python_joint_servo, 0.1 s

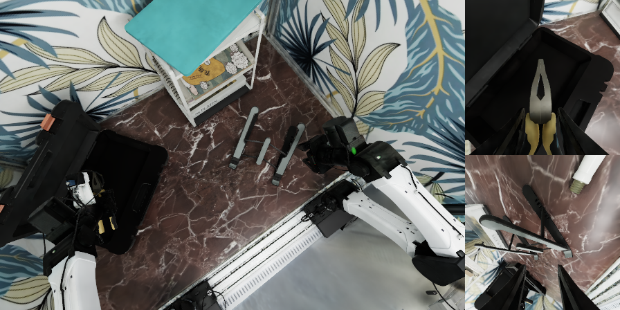R joints -1 46 41 -58 -8 93, 193 -281 141, 43 15 -89, -90 6 -43, 49. L joints 7 96 68 -24 13 20, 436 319 130, 60 -17 -78, -29 -96 -1, 47. Camera 177 24 814, 20 -16 -97, -56 -83 2
right.servo_j([-0.021, 0.802, 0.714, -1.020, -0.143, 1.619])
right.gripper.move(0.049)
left.servo_j([0.126, 1.682, 1.179, -0.419, 0.234, 0.340])
left.gripper.move(0.047)

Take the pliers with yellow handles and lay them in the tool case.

right.servo_j([-0.077, 0.894, 0.750, -1.132, -0.047, 1.665])
left.servo_j([0.152, 1.822, 1.240, -0.375, 0.196, 0.445])
left.gripper.move(0.004)
